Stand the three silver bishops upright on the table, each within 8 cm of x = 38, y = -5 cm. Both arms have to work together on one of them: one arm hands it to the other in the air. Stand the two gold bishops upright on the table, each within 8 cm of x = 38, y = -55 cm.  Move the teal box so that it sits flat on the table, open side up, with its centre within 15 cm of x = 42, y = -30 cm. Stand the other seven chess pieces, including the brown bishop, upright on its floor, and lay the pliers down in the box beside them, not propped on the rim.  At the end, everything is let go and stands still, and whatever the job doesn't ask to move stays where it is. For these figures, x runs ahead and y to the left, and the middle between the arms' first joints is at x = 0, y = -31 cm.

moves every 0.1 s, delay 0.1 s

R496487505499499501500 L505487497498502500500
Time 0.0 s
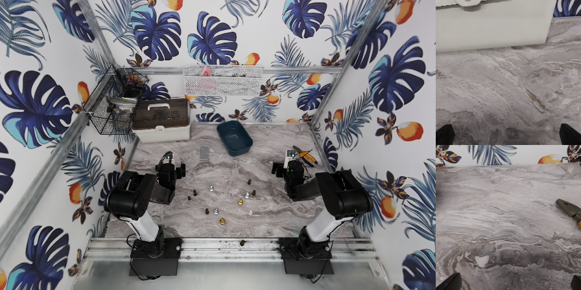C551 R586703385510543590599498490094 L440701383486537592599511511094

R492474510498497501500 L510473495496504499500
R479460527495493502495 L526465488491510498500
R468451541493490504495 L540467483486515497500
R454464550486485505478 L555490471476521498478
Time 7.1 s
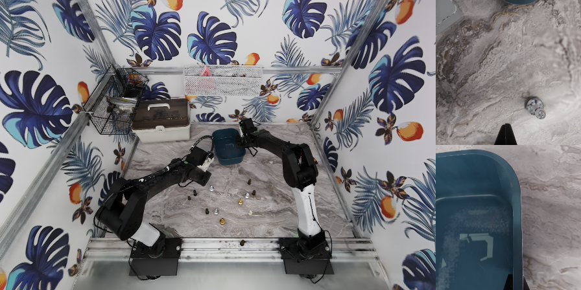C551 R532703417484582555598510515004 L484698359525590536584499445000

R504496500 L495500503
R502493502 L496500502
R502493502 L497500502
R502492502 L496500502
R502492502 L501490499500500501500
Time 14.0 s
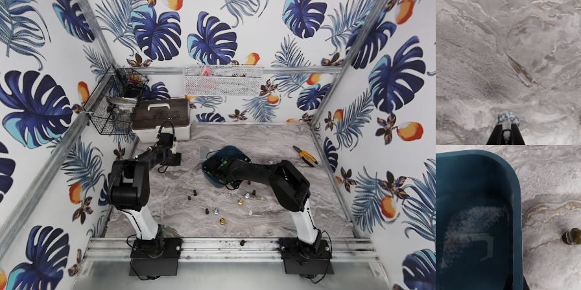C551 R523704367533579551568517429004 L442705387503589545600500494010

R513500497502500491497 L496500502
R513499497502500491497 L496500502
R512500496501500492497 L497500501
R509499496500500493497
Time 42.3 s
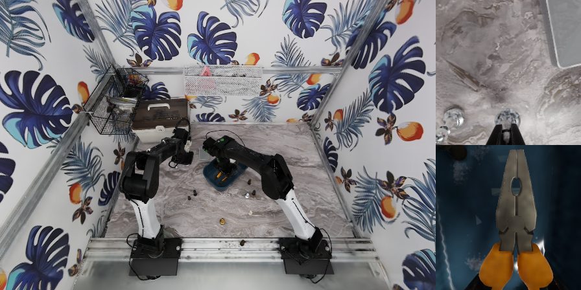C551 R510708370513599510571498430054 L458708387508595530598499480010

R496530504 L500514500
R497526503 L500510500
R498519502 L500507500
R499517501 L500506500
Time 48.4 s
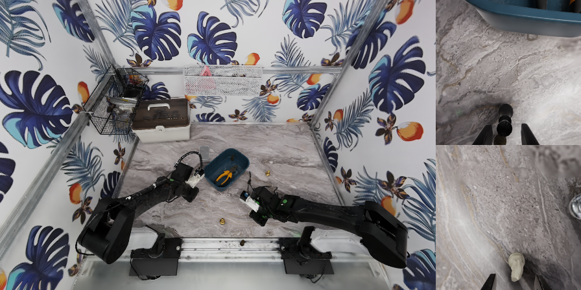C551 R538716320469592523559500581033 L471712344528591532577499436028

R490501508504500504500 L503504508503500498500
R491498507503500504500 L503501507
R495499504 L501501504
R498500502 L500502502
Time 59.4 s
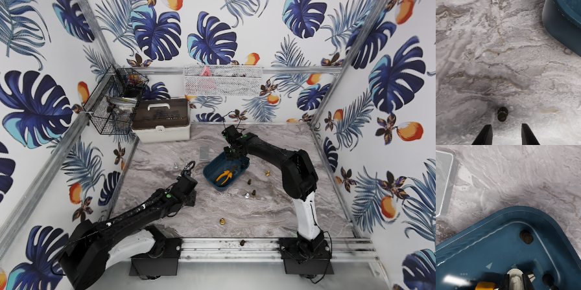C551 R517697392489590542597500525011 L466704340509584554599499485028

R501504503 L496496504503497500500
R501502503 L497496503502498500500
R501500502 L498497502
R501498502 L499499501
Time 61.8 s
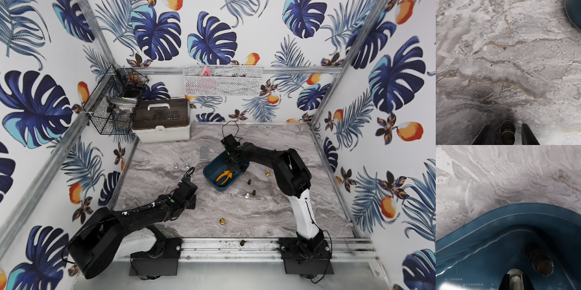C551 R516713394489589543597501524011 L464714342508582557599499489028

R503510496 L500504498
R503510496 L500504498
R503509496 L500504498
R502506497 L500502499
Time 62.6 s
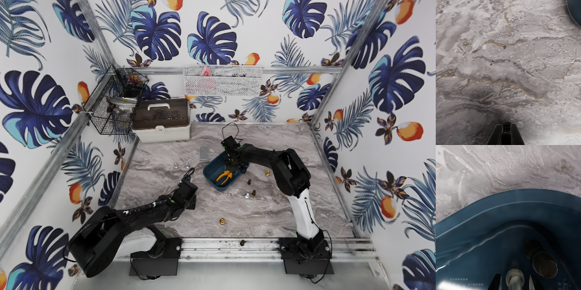C551 R516715393490590542597500524025 L464715341507582557599499489009

L500500499499501501492
L500500500499500501492
R500487499 L500491500
R500474499 L500482499
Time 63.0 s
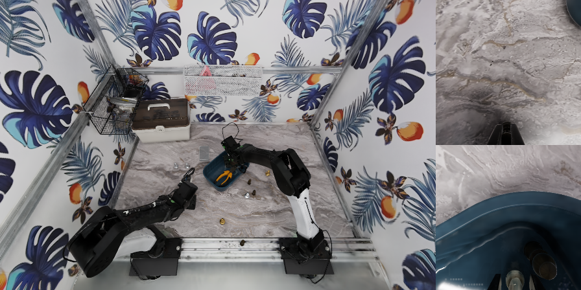C551 R516715393490590542597500524025 L464715341507582556599499488009

R500463499 L504470505500501500492
R499451502 L509460511
R500440497505501503500 L522452525500504500492
R503433489507501503500 L532449534499507501492
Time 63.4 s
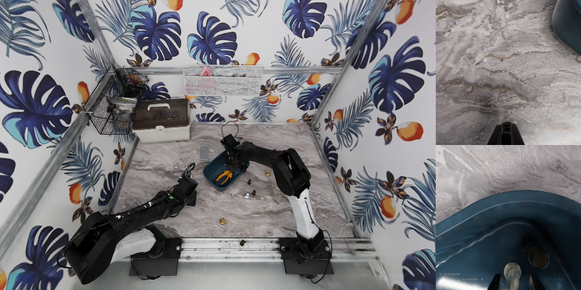C551 R517711392492591540597498524025 L467705345508581558599499487009

R510432468515503505500 L544447546498510501492
R515438449521505506500 L550448551498512501492
R520453430527507506500 L553452554498513501492
R517458432534509509500 L552456555498513501492
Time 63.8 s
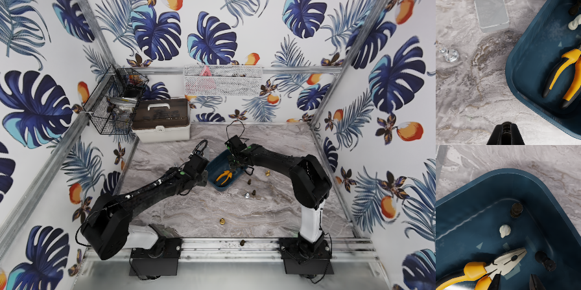C551 R524697375492585552597496522025 L484687363514581557597499477009

R518466435539511511505 L551467554497513501492
R519470438542513512505 L550476554497513501492
R519477446541514513500 L546497549497512501492
R520483451538515513500 L543514545497511501492
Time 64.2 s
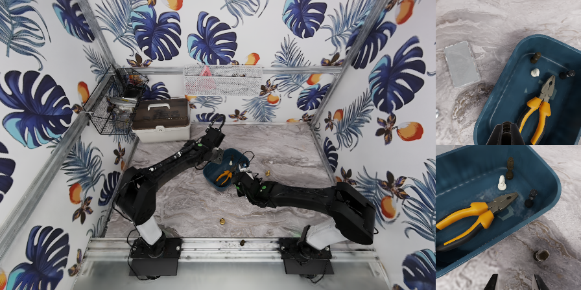C551 R530696348491564577598491519030 L502677383521580556594499465009

R517493469531515513500 L530532531497509501492
R515500481524514512500 L521540523498506501492
R509503496517512511500 L511537514499504499492
R505507501511509509500 L508531511502502497492
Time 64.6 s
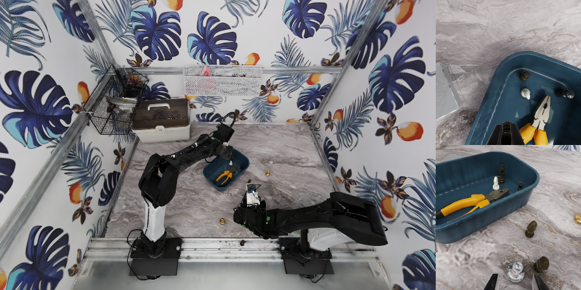C551 R535700338496544590599492509030 L509690390522584550591501459009

R500504502507505508500 L505525508502501497492
R498502502505503507500 L504520507502500497492
R497498501504502506500 L505511509502500497492
R498496501504501504500 L504505507502500497492
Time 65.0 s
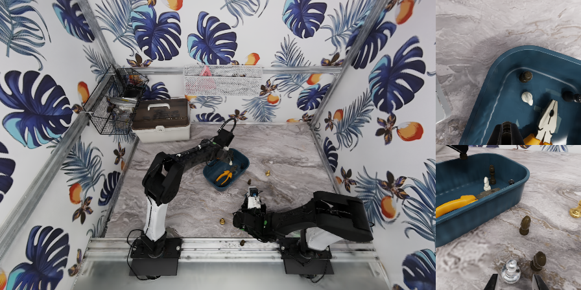C551 R535703338497541591600496505030 L510697390523583551591501458009

R499494500503501503500 L503503506
R500494500503501502500 L502503505
R500495500 L501504504
R500495500 L501504503
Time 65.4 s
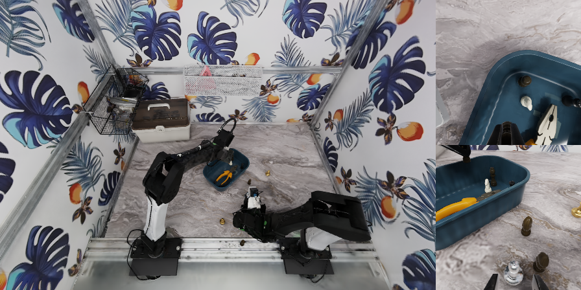C551 R535703338497539592600498504030 L510696391524582552591500458009

R500496500 L500504503
R500497500 L499504502
R500498500 L499503501
L500501500
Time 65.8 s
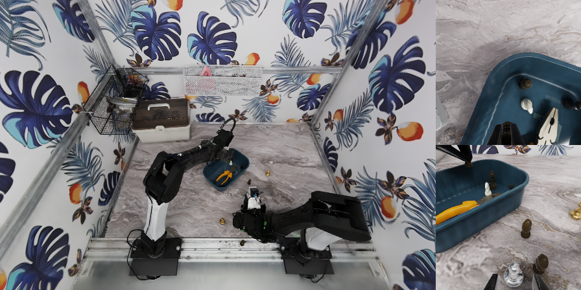C551 R535702338497538593600498504030 L510697392525582552591499458009

hold
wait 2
R500503503 L500508500
R499507506 L500516500
R499514510 L500527500
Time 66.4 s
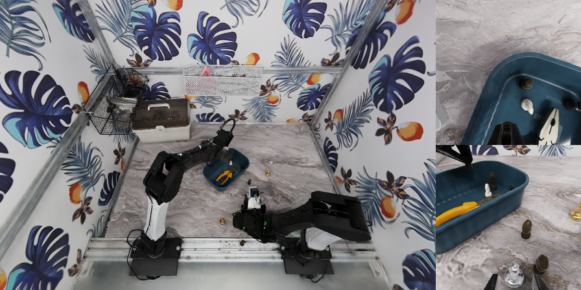C551 R534702339496537593600500504030 L510699392525582552591499458009

R499520513 L500534500
R499521515 L501533502
R496518514 L502529503
R493512511498497501500 L503518505
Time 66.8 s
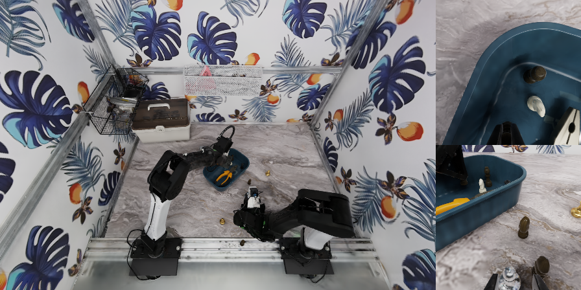C551 R536708342499537593600498502030 L509712390523584549591500458009

R492509508498497502500 L503510506503500498492
R494506505498497501500 L504502506
R496507503498498500500 L503499505
R498507502498498499500 L501499502
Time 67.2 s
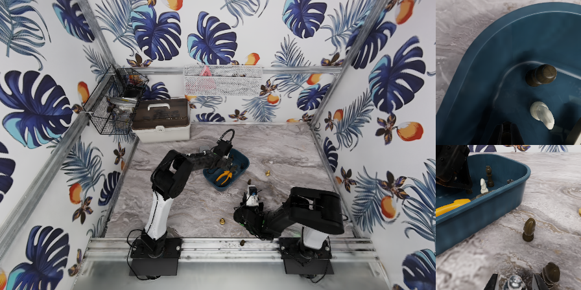C551 R534709344497536593600500503030 L510714391524583551591499458009

R499507502498498499500
R499507502498498498500
R500507502497498498500 L499501500
R500506501498499498500
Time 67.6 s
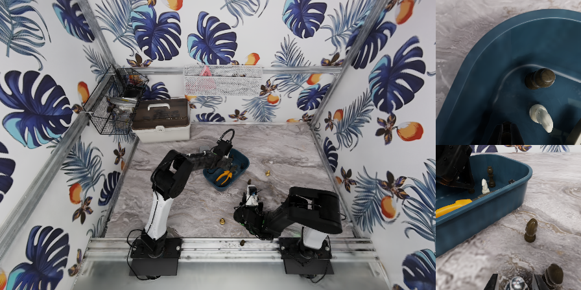C551 R534709344497536593600500503030 L510714392525582552591499458009

R499504501
R499503500499499500470 L500500501500500500514
R499501500499500500470 L500500501500500500514
R500499500500500501488 L500500501500500500512
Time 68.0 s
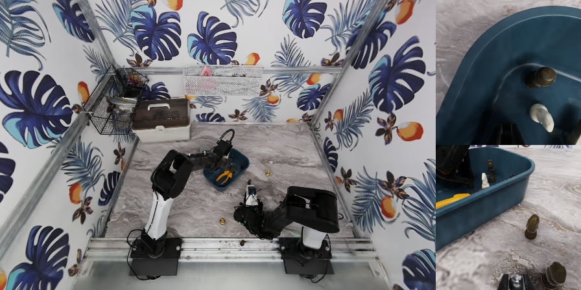C551 R534711344496538592600499505009 L510714392525582552591499458021

R500499500500500500492
R500499500500500500492
R500499500500500500492
R500489500 L500487500
R500480500 L500474500
R497468501500496501492 L500462500
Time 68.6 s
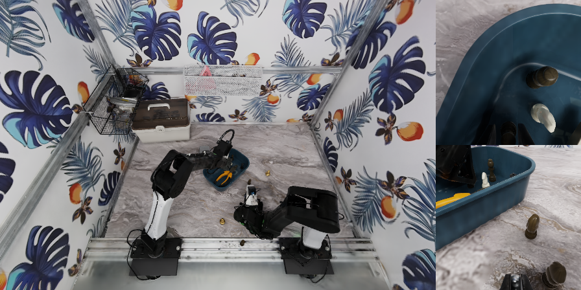C551 R534709344496539592600498505009 L510715391524583550591500458022

R494461501501492501492 L502450502
R487456501500479499492 L501438496504504498500
R482455500500468497492 L499432489506508497500
R475454498500455495492 L495431470509520494500
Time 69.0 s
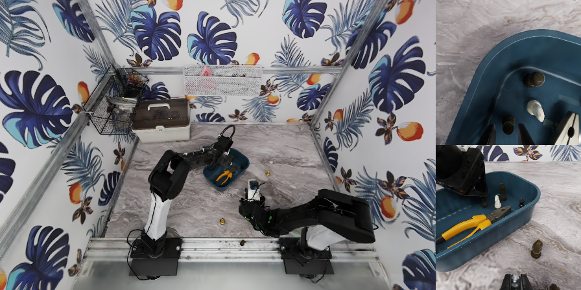C551 R532694346482537591598504518009 L510704391525582551590500456022

R465454496501445494492 L492435454512530492500
R458459491502437493492 L488446436515542489512
R452464486502432493492 L493448431518550484512
R447470481502428495492 L498455428519555479517
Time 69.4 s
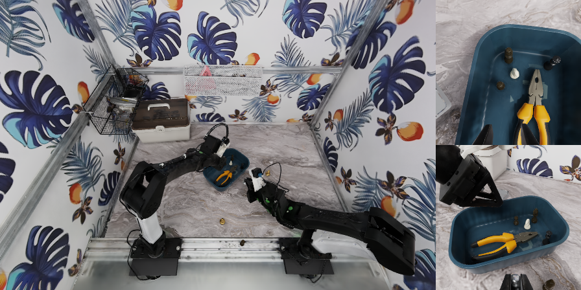C551 R528681349446537575581501558009 L503689373547575546571498430033

R446473476502426498492 L503460426518558475511
R451485472501430499492 L505470427515557474510
R457491469501434501492 L506478427512555474505
R468500469501448503492 L507489440509545478500
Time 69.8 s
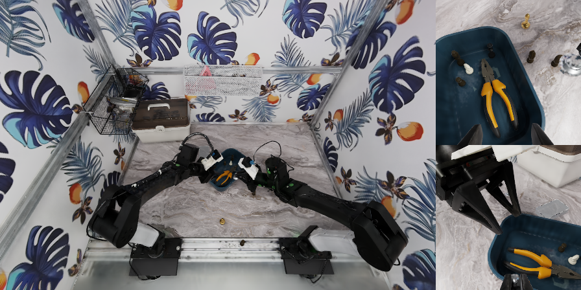C551 R515677349415542531534500594009 L499684354579557522529496404047

R479508473502460505492 L506499451507535482500
R488515477502474505492 L506506467505523487500
R493516485502484505492 L505512479503514491500
R495509491503490505492 L504510489503508494500
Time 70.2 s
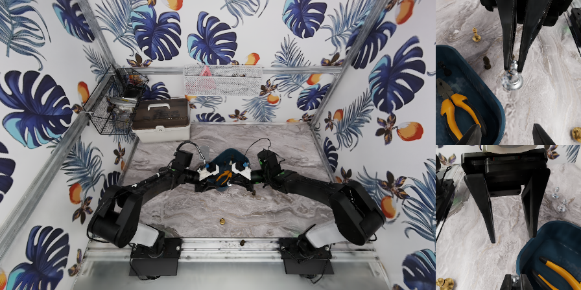C551 R511683344409541504505502600009 L500688344588547502504497400048

R496507494503494504492 L504505493503505495500
R496501496502495504492 L504498496503504495500
R497499497502496504492 L503495496502503496500
R497497497501496503492 L503494495500503496500
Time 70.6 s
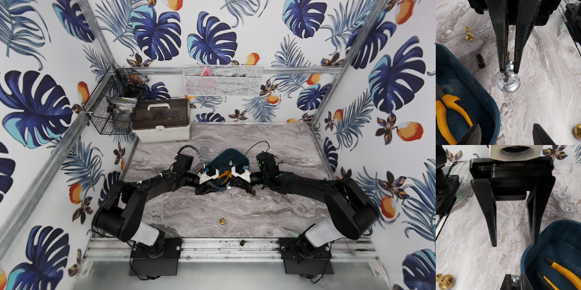C551 R511685343408540503503500600009 L500691344589546501502500400048

R498498496500497503492 L502495494500503497500
R498498496500497502492 L502495493499503497500
R498499496500497502492 L501496493499502497500
R498499497500497502492 L501496494499502498500
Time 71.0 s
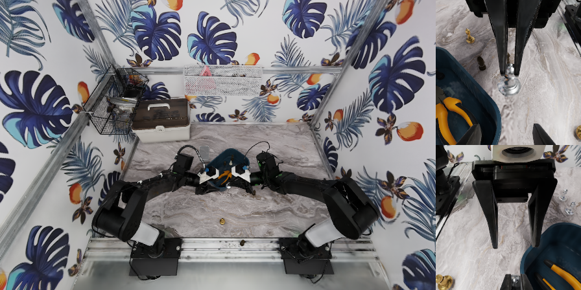C551 R511684343408539502502499600009 L500690343590544501501500400048

R499500498 L501497496
L501496498
L501496499
L500497499
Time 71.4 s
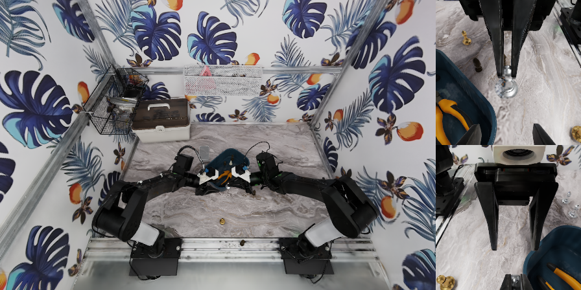C551 R510684343407538500499499600009 L500690342590543499499500400048

L500497500
hold
hold
hold
